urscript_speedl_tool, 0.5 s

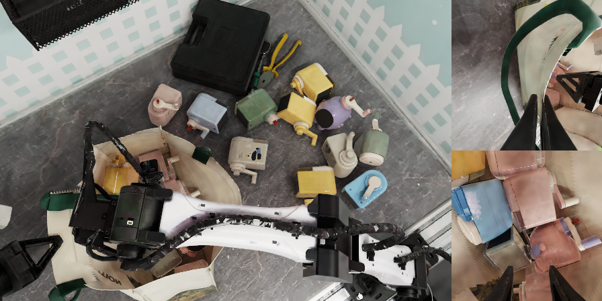R -109 696 103, 0 99 14, 97 -3 22, 38. L -288 632 66, 53 61 59, 67 -73 15, 3. Camera 820, 0 94 35, 100 0 0

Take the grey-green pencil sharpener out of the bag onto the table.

speedl(in_tool([-0.013, -0.050, 0.010, 0.14, 0.04, -0.39]), a=5) # right
rq_move(49) # right
speedl(in_tool([0.000, 0.000, 0.000, 0.00, 0.00, 0.00]), a=5) # left
rq_move(255) # left
